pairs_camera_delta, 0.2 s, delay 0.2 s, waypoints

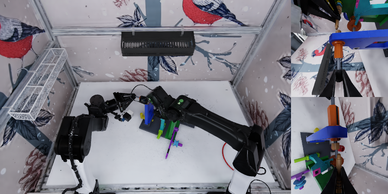R 84 37 805, -1 -10 99, 33 -94 -9, 10. L -64 -3 854, 89 -39 23, 5 59 80, 16. Camera 876, 0 -65 -76

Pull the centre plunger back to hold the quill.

R: position x=+7 y=+5 z=+1 rotation rx=-1.3 ry=+3.1 rz=-2.7 grip=-4 | L: position x=+0 y=-1 z=+0 rotation rx=+0.7 ry=-0.1 rz=+0.2 grip=-5
